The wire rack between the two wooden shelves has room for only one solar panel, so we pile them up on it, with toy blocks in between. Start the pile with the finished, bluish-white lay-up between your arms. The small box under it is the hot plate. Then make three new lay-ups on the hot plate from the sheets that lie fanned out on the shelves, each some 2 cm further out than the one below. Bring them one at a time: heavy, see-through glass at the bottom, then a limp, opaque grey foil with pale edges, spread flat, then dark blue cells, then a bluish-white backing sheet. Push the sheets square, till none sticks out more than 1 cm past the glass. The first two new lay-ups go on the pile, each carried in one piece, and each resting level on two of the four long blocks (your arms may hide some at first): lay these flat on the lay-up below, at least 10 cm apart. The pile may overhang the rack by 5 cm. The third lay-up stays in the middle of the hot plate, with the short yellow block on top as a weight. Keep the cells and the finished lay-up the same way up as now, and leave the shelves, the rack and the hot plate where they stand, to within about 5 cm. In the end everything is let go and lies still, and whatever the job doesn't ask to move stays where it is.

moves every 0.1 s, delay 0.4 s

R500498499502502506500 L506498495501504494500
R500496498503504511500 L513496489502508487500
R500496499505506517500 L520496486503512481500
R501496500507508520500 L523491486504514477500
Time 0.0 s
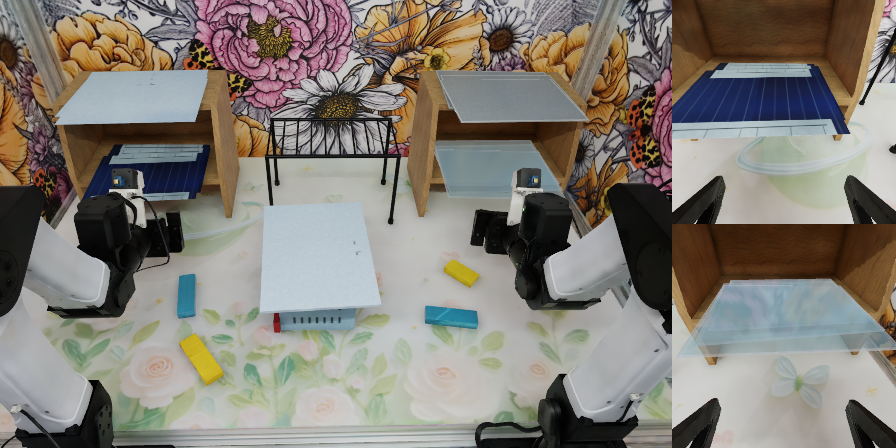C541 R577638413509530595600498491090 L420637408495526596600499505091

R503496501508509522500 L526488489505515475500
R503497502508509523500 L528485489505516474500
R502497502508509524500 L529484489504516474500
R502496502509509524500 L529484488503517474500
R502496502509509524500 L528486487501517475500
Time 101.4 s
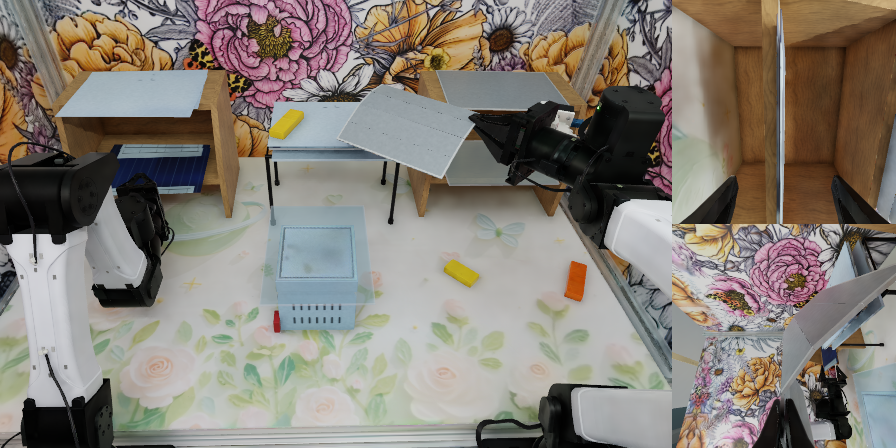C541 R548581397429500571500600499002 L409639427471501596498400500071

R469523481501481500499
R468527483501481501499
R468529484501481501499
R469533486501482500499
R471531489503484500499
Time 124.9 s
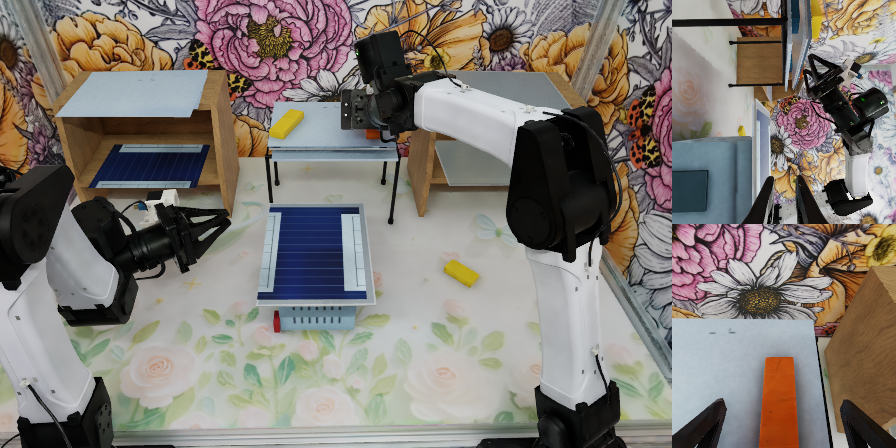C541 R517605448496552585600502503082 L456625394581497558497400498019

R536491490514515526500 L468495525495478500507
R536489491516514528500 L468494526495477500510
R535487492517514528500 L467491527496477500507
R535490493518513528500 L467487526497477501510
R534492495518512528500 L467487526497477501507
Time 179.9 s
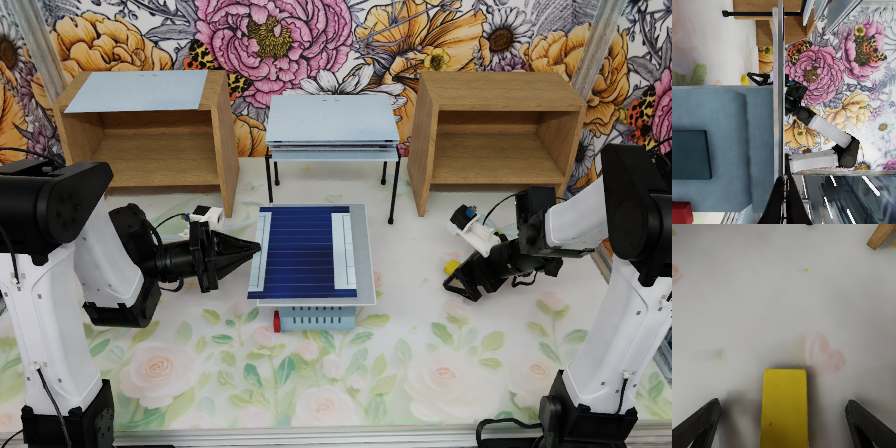C541 R559665400453577544569500573089 L470632383597499526499400502005

L484500508500495500500
L497499514500491499500
L500499513500491499500
L500499511500492499481
L499500508500495499481
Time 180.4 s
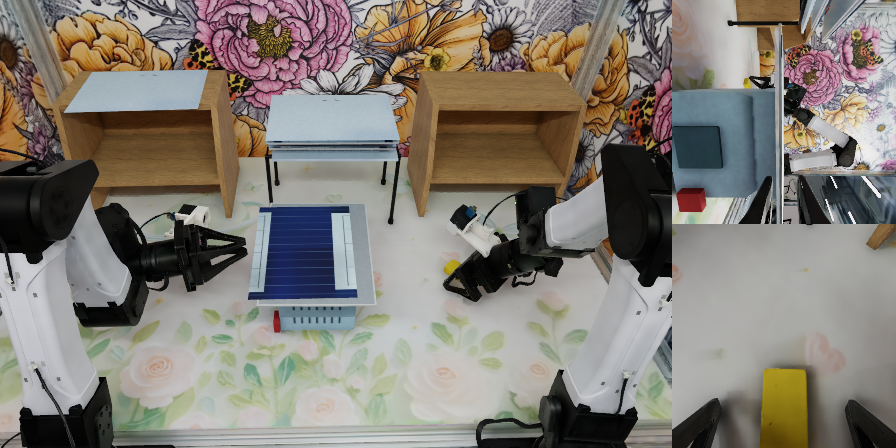C541 R559665400453577544569500573089 L464632384596499528499400501020

L505500505500496499494
L510499504
L513499503
L508500504499497499500
L505500505499496499500
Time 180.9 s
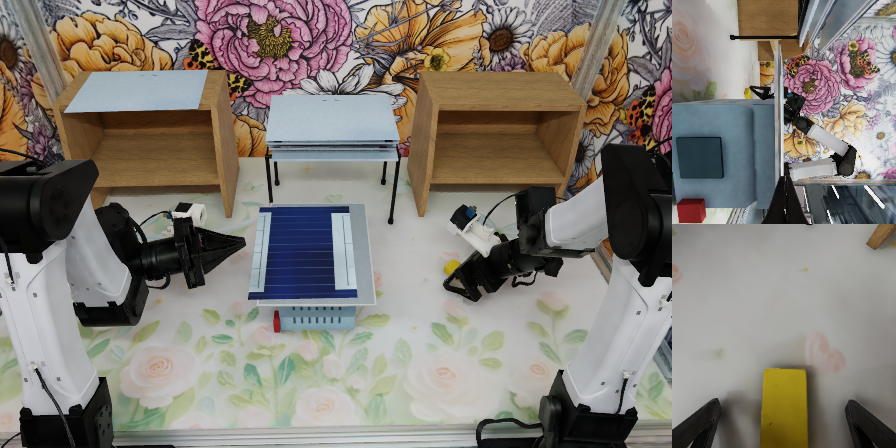C541 R559665400453577544569500573089 L463632387594499533499400501000

L505500505500496499500
L507499504500497499500
L508499503500497499500
L507500504499497499500
L504500504500496499500
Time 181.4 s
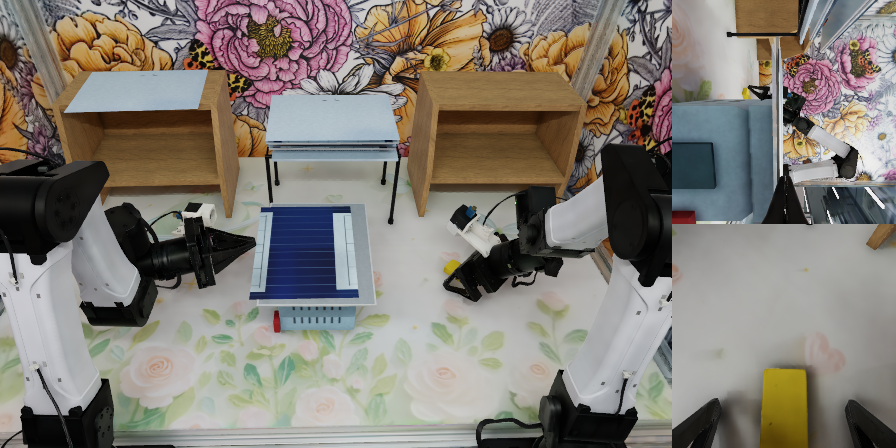C541 R559665400453577544569500573089 L467632387594499533499400501000

L502500504500497499500
L500500504499497500500
L499500503
L499500503
L499500503
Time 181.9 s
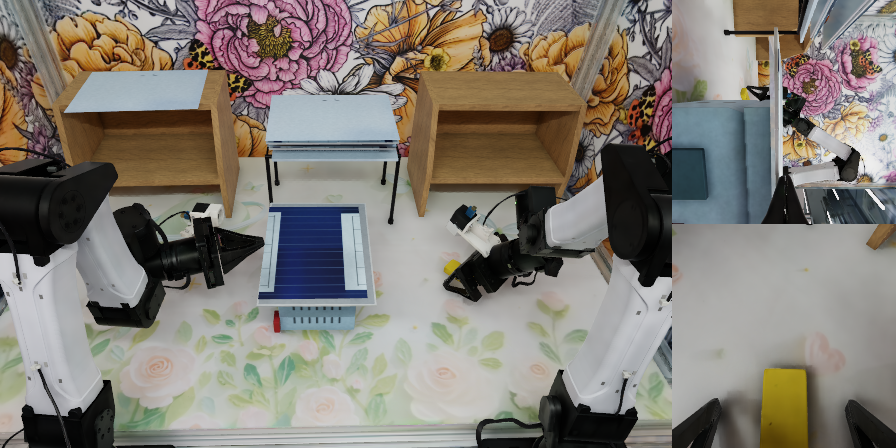C541 R559665400453577544569500573089 L471632387594499534498400501000

L499500502
hold
hold
hold
hold
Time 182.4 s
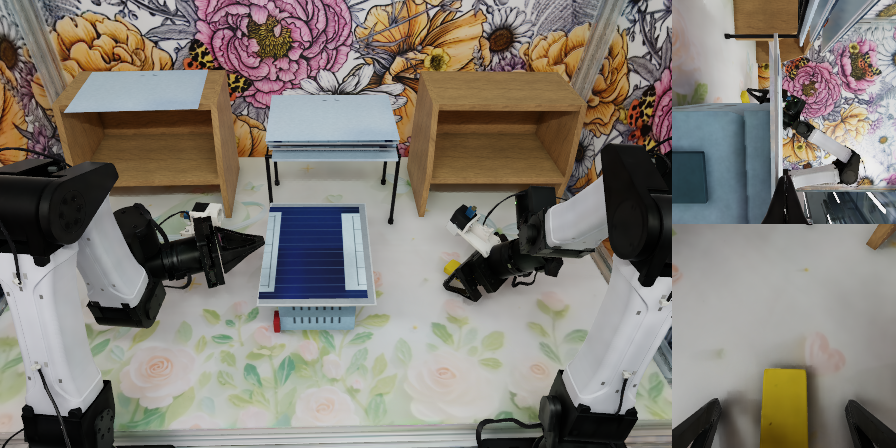C541 R559665400453577544569500573089 L471632387594499535498400501000

hold
hold
hold
hold
hold
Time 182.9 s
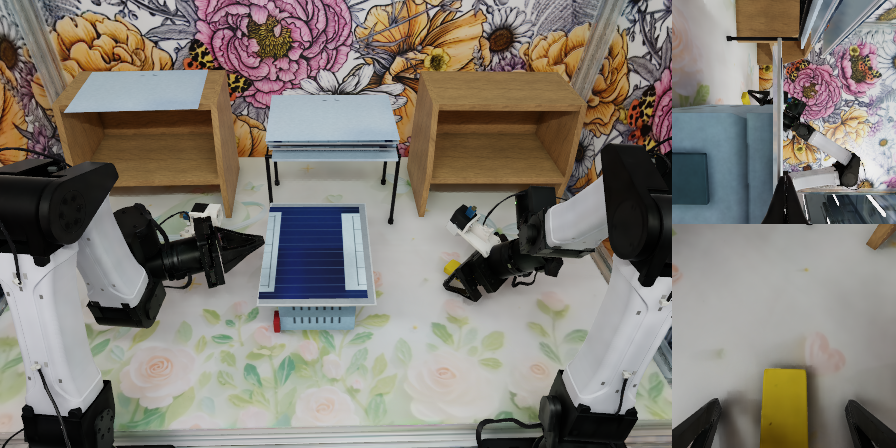C541 R559665400453577544569500573089 L471632388593499536498400502000

hold
L487496500500497500514
L473492500500495500506
L465488509500487500507
L463488518499481500500
L469490524497478500512
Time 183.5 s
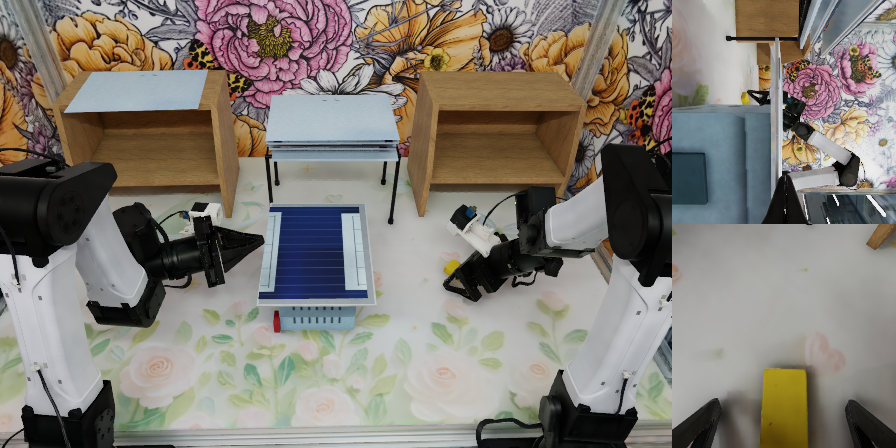C541 R559665400453577544569500573089 L471632388593499536498400502002

L470493530496475500509
L467494534496473499513
L465495536496471499509
L463493537496470499513
L461489538498470500509
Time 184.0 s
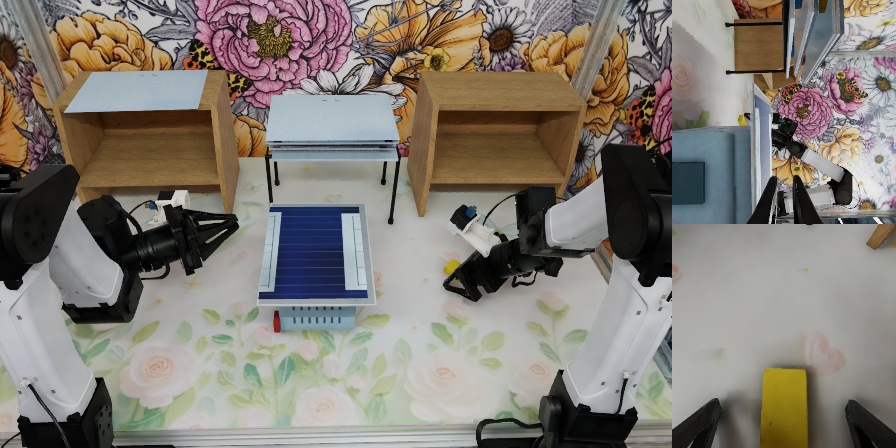C541 R559665400453577544569500573089 L459625392585497553498400498015

L460486539499470500514
L459486539499469500509
L460487538498469500513
L460487536498469500509
L460485536499470500514
